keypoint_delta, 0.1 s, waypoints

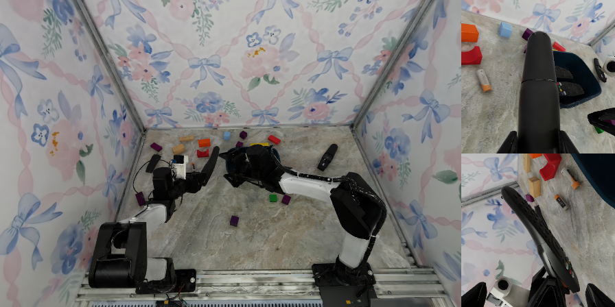R -41 714 484, -79 42 46, 18 86 -48, 83. L -138 751 467, 60 35 72, 77 -51 -39, 37. Camera 882, -2 80 61, 100 2 0

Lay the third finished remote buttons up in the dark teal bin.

R492495503500489503499500505 L501479505482490514547464480
